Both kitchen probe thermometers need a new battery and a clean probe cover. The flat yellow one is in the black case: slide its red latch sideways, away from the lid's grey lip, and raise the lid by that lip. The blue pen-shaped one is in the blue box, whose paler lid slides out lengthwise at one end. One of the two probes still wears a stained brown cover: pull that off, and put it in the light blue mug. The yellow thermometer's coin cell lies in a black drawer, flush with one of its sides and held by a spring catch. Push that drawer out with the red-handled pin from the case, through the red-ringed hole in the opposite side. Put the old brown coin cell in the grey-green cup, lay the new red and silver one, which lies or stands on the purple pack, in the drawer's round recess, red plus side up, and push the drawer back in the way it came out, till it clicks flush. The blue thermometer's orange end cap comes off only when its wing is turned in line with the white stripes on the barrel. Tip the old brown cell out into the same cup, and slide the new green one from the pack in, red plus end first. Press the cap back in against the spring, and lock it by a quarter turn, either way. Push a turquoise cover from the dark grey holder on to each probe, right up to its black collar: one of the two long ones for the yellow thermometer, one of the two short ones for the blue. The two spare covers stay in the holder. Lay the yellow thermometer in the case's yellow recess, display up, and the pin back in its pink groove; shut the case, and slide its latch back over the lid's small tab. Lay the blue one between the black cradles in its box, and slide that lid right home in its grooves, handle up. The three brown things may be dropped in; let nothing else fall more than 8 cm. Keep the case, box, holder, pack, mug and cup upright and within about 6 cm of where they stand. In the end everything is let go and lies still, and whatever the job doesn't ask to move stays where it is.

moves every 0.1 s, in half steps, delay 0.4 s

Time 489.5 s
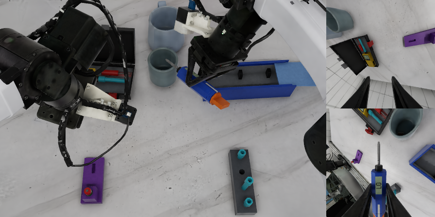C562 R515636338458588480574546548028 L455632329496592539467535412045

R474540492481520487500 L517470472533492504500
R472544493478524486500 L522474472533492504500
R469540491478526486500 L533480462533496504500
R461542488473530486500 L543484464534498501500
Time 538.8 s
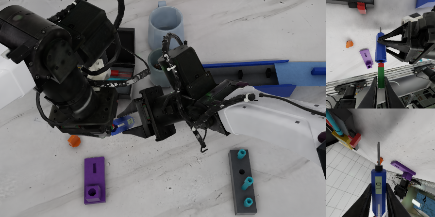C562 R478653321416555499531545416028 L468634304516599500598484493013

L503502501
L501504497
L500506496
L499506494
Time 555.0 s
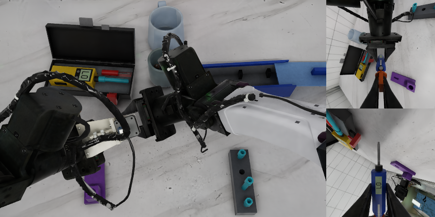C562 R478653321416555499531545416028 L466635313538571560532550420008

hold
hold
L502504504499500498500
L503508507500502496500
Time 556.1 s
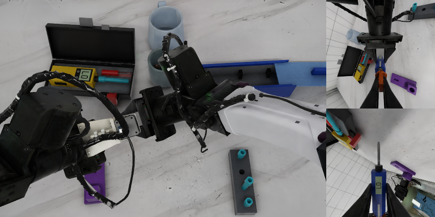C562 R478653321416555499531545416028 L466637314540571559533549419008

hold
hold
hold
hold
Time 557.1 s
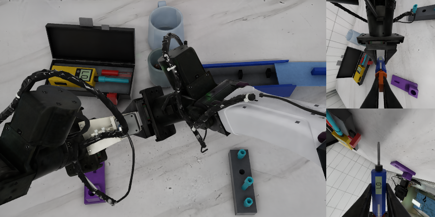C562 R478653321416555499531545416028 L467638315541570558533548419008

L500502500
L497502499
L493504499
L490504498501500502500
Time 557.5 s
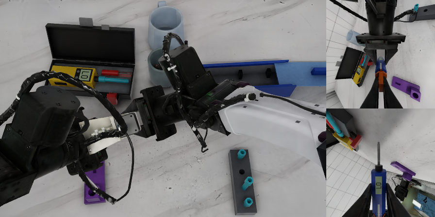C562 R478653321417555500530545416028 L467639316543569559533549419008

L490504498497496508500
L489506496495492513500
L490504498493488517500
L490504498491486522500
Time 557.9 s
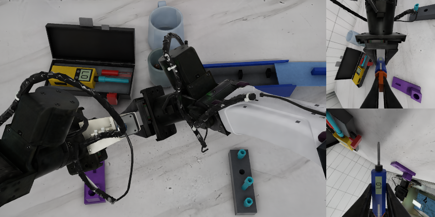C562 R478653321417555500530545416028 L467640316543568559533549419008

L490504498489484523500
L492502497491484522500
L495504498493486517500
L496506502494488514500
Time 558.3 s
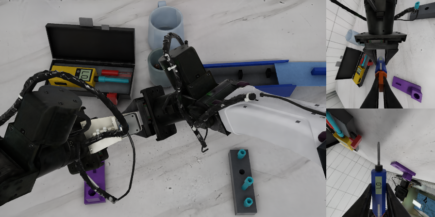C562 R478653321417555500530545416028 L467640317541570559532549419008

R496498497 L499508503495490509500
R496498497 L496506502495492507500
R496496495 L495504498496494506500
R493496495 L495504498496494506500
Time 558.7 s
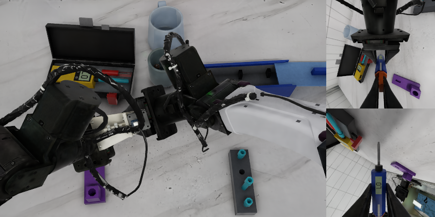C562 R479653322417556500530545416028 L468640317532575558531550419008

R493496495 L495504498498494505500
R493496495 L495504498498494505500
R493496495 L495504498497496504500
R494496496 L495504498
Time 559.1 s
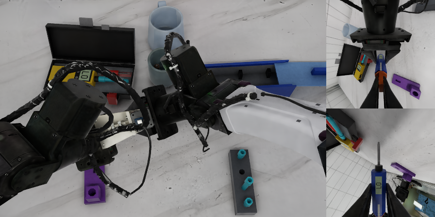C562 R479654322417556501529544415028 L468640317531576558532549419008

R496496495 L495504498
R496496495 L495502498
R496496495 L497502499
R496496497 L497502499
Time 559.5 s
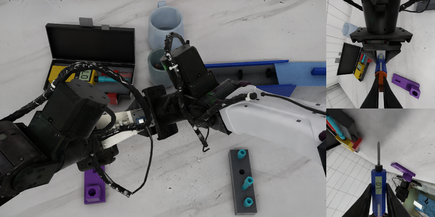C562 R479654322417556501530544415028 L468640317529576558533549419008

R496496497
R497496499
R497496499
R497496499 L499502498489464477500
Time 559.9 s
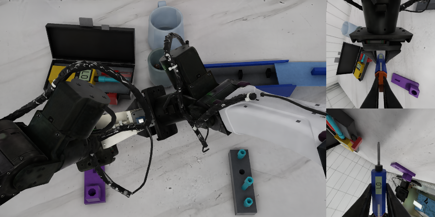C562 R479654322417556500530544416028 L468640317529577558533549419008

R497496499 L499502498477430451500
R497496499 L499502498466400430500
R497496499 L499504498463386418500
R497496499 L499504498460378413500
L499504498459374411500
L500504500459372409500
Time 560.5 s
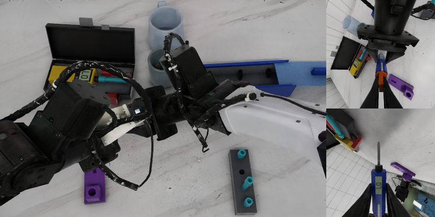C562 R479653322417556500530544416028 L468641316527576559552540424008

L498504501459370409500
L497504499468406433500
L497504499480442459500
L496502497488470479500
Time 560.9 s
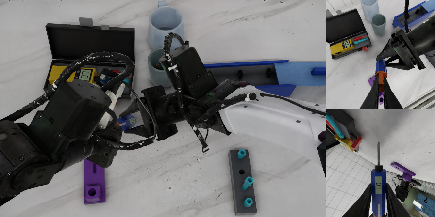C562 R479653322417556500530544416028 L469643312524577559594499465008

L495498494493484490500
L494494492496492495500
L493490490
L493492490
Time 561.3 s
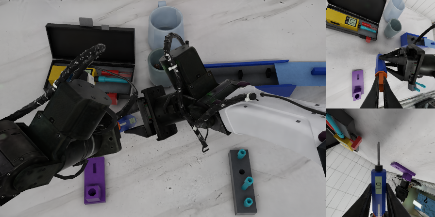C562 R479653322417556500530545416028 L472643310521579558594467509008

L494494492
R503502505 L495494494
R503502507 L496496495
R503502507 L496494495
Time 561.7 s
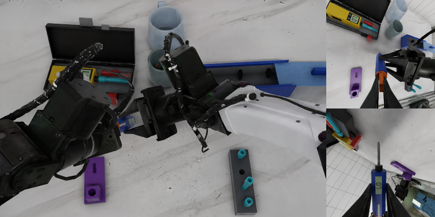C562 R478653321416555499530544416028 L472643309521579557593465515008

R503502507 L496496497
R503502507 L496496497
R506504508
R506504508
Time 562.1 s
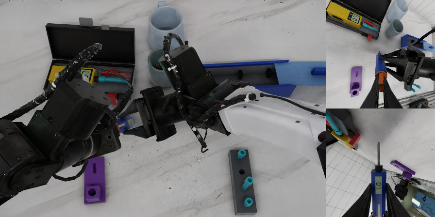C562 R478653321416554498531545416028 L472643308521579557592465515008

R506504508
R506504508
R506506508
R506506508500504496500
R508506507
R507506505 L499502498500500500522
R506508504 L499502498500500500522
R505508502 L503500501501500497514
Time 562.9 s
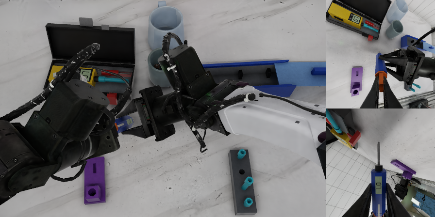C562 R477652320416554498531545416028 L471642308521579557592465515008

R507510501 L504496505
R507510501 L507496505
R504510500 L507496505
R504508498 L504496505
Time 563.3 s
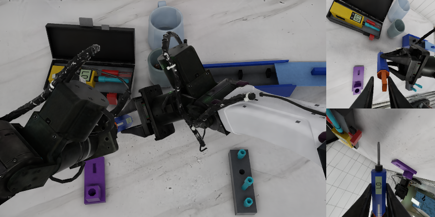C562 R477652321416554498531545416028 L470642307519580557593466516029

R504508498 L504498503501500497500
R504506498 L494476483
R502504499 L486454467
R501504497 L465438483496492495500
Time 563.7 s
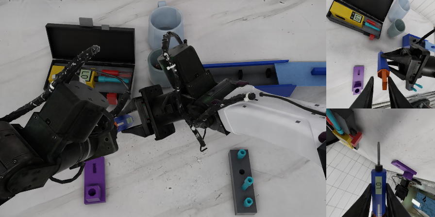C562 R478652321416555499530545416028 L470643307520580557593466516029

L452430512496484491500
L459452522494486492500
L458476533489482492505
R501502497 L463488542487482491505
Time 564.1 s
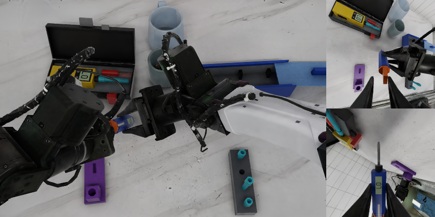C562 R478652321417555499531545416028 L469641306520580557592465516029

R500502496498500501500 L461486557489480487500
R524484491489502505500 L470492567489476487500
R549468486482504509500 L478496570489476485500
R556458482481506511500 L489494565490478485500
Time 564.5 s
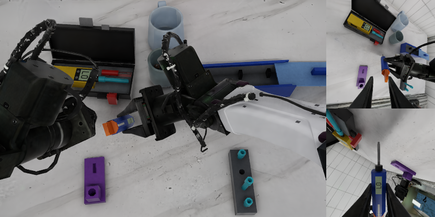C562 R478652321417555499531545416028 L462632309517579559588461527032

R559442480478506515500 L494498563492478484500
R560442473476504516500 L501498562494478483500
R567444468472504516500 L503500567494474483500
R551462471475502512500 L504498556496480487500
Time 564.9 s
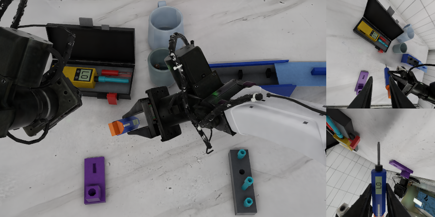C562 R482651320416555499528542414028 L456632320512582556581459542033

R552466470473502513500 L502498555496480487506
R558470468471500514500 L501498557496478487506
R572468461467502514500 L500500569495474485500
R556470469473500513500 L501504553496480487500
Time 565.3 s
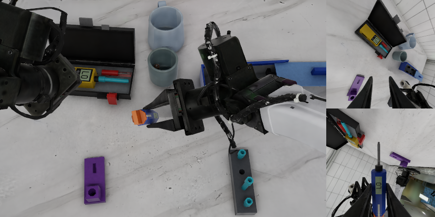C562 R493642320413549500521538410028 L455633328509584554572457554033

R556472464474500515500 L500506551494480487500
R561478462472500516500 L500506555493478486500
R575480457468500516500 L499506567493474486500
R559482465474500515500 L497510550492480488500
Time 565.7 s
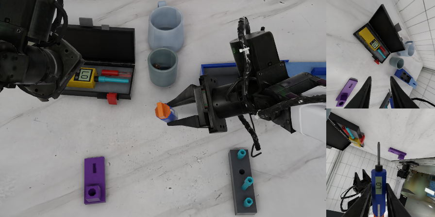C562 R501638318410545500516531406028 L456633335507584553565455562039

R557482462475498517500 L497514548489478487500
R562482457473498517500 L496514553489474487500
R566480457471500518500 L495516560487472486500
R570476460472502520500 L493524568484468485505
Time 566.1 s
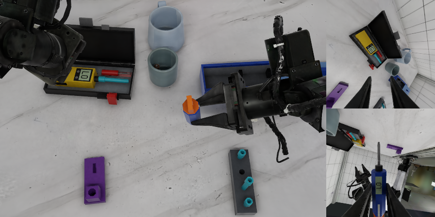C562 R512633317408540500509523403028 L456633344506585553554453570039

R563470461475500521500 L489528574481462484505
R542468467481498520500 L490524554485470487500
R538474473478498519500 L489528552482470486500
R536482474476498520500 L488530548481470487500
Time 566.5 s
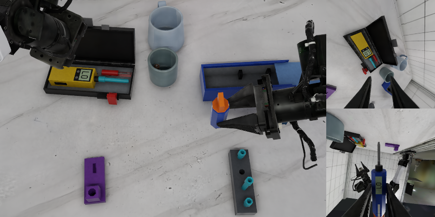C562 R525632314406535502503513401028 L457634354504586551541452578040

R530484479477500518500 L490524549483472488500
R523496482479502517500 L490532540483476488500
R511502481484500517500 L492534526482480491500
R506508490483502515500 L495528527485482492500
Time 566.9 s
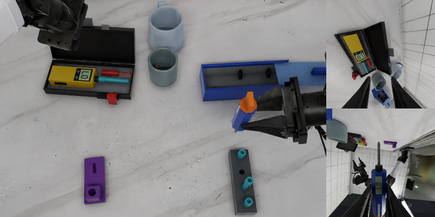C562 R534629312405531503500510400028 L457636364502588547527454584043

R505508493483502515500 L494528520486486494500
R501508493482504513500 L495528507487492495500
R497512490482504513500 L494528496488496497500
R496512491482504513500 L495526494488498499500
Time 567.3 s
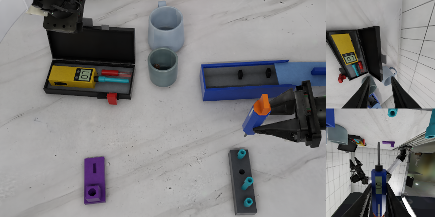C562 R539630311404529501500506400028 L456636376501589546512455588043

R497514493482504513500 L496522497490500498500
R496514497484504512500 L497522499493500499500
R496514497484504512500 L498522501493500499500
R496508495484504512500 L498522501493500499500
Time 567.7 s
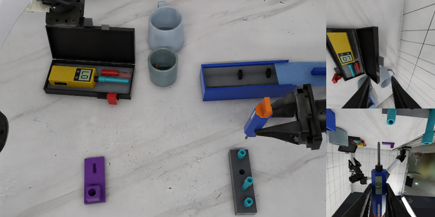C562 R540632311404528501501506400028 L456636378500590544507456590043

R496502495482504513500 L500518500
R495500494482504513500 L500508500
R495498494482504513500 L502496499
R495498494482504513500 L500492500
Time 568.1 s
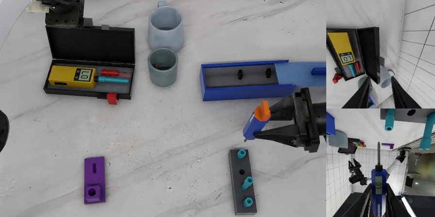C562 R540635311404528501501505400028 L456637378500590543507457590043

R495498494482504513500 L500494500
R497498493485504510500 L500496500
R499496494487502506500 L500496500
R500494496493502503500 L500496500
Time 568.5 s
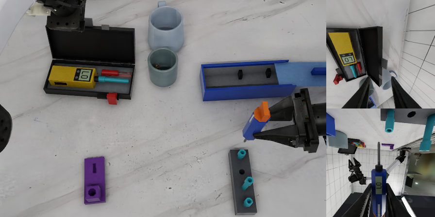C562 R540635311404527501500505400028 L456639378501592540507460591043

R499496498 L500496500
L500496500
L500496500
L500496500
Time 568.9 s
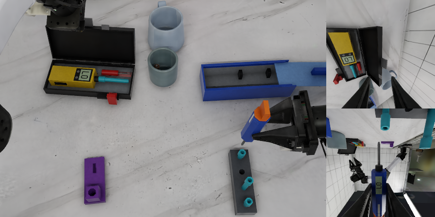C562 R540635310403523501499499400028 L456639378501592540507460591043

hold
hold
hold
hold
hold
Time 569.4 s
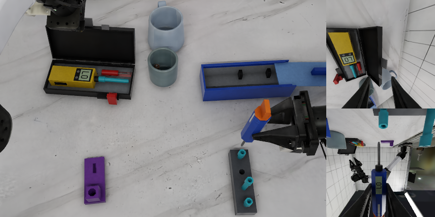C562 R540635310403522501499498400028 L456639378501592540507460591043

hold
hold
R502506499 L498518510498500501500
R503510496 L499540521495500503500
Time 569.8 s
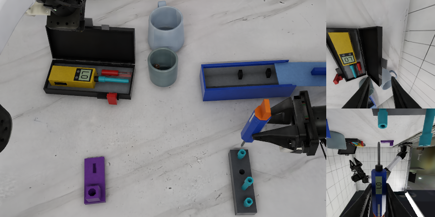C562 R540635310403522501498497400028 L456639378501591540507460591043

R504516494 L498554528495500503500
R505520493 L498568532492500502500
R506522495502500499500 L495574527490500503500
R506524495 L498566528495500503500
R505522496 L500558524
R504518498 L500554524
R503516501 L500548518
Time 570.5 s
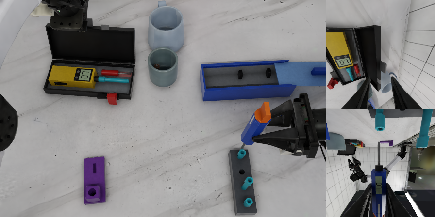C562 R540636309402522501498497400028 L456644381500592539507461592043

R503514501 L498550510493502503500
R502514499 L498546505492502502500
R502514499 L498540505493502503500
R502512499 L496518487
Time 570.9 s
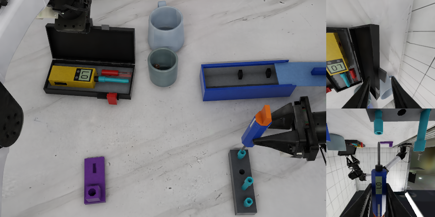C562 R540637309402522502498497400028 L456648384500591540506460591043

R502508499 L495500467496502502500
R502504499 L492488446498500501495
L494456436506500499495
L493456426509500500490
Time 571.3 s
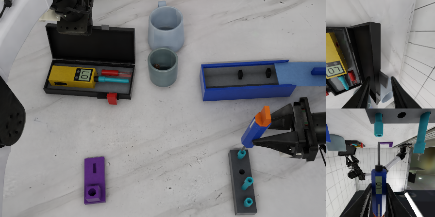C562 R540638309402522501498497400028 L457651385500592539506461592043

L497468428513500500491
L497482433521500499493
L498490436526500499500
L501500442529498500500
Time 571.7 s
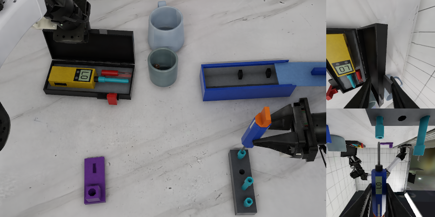C562 R541639309402522501498498400028 L455650377500592539506461592038

L503504452533498500500
L504510462533498500500
L505514464532498498500
L505520473534498497500
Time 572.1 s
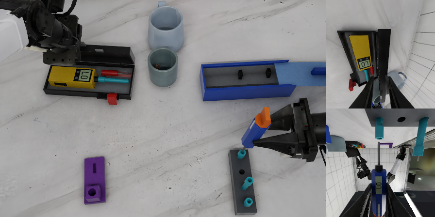C562 R541639309403523501498498400028 L453650363501590544506456589030

L506524475534500497500
L506522486532500498500
L507516497531500496500
L510496511527498496500
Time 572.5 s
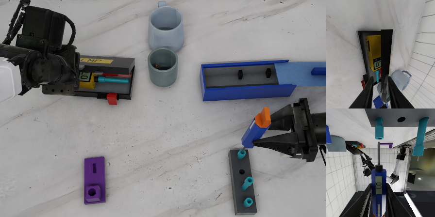C562 R541639309403523501498498400028 L452656353501585552506448585030

L510492515525498497500
L510492515525500497500
L508500507520500499500
L506506504515500499500
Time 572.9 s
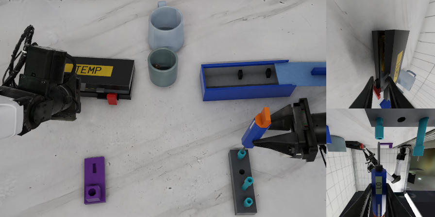C562 R541639309403523501498498400028 L451666346501581559506441581030

L508502507513500500500
L505506506511500499500
L505512502509500500500
L504518500507500501500
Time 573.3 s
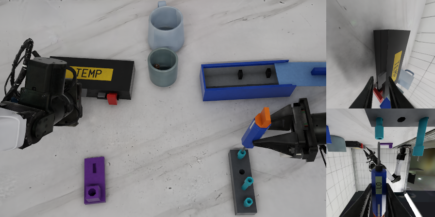C562 R541639309403523501498498400028 L452669346502576565505435576030

L504518498
L505514497
L505510497501500502500
L506508499
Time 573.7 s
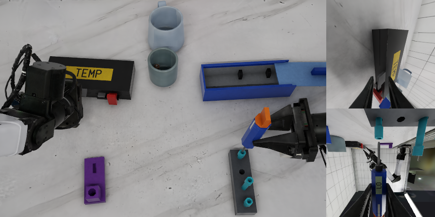C562 R541639309403523501498498400028 L452669346503572569504431572030

L504510500
L504508498
L504510498
L504508500
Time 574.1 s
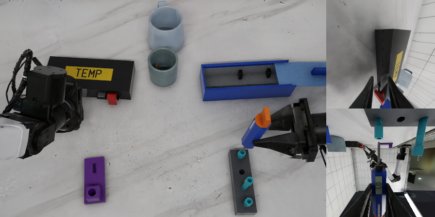C562 R541639309403523501498498400028 L452671346503572569504430572030

L504508500
L504506498
hold
hold
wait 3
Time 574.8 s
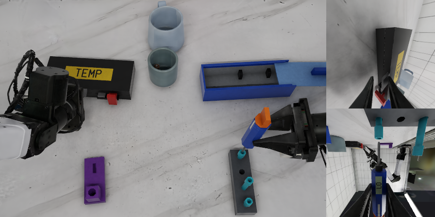C562 R541639309403523501498498400028 L452672346502572569505431572030

hold
R500502500 L507492483
R500506500 L514482469
R500506500 L532476460
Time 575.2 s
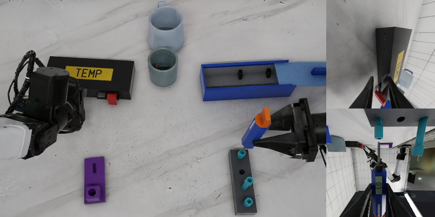C562 R541639309403523501498498400028 L452672346502572570504430572030

R500504500 L547470460
R500508500 L562470477500498500506
R500512500 L570476489498496501506
R500514500 L554476501500494500500
R499518503 L557478508502492499500
